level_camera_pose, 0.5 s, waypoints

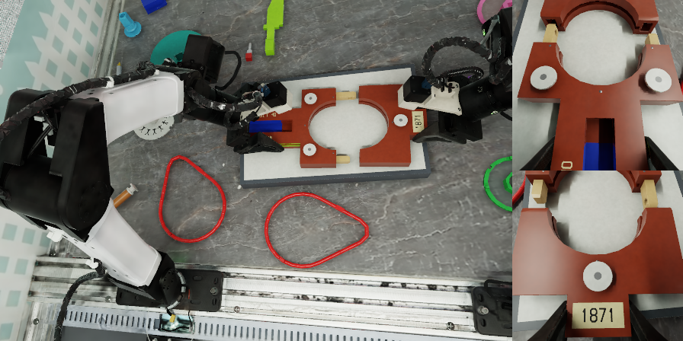R 162 665 296, -65 76 5, 8 0 100, 50. L -93 665 311, 72 69 -5, -6 -2 -100, 72. Camera 712, -19 93 32, 98 20 0
R540666324435576505508500600050 L477666328572569495494498400072

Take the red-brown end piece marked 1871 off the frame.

R542666323436576506509500600048 L477666328573568494493498400031
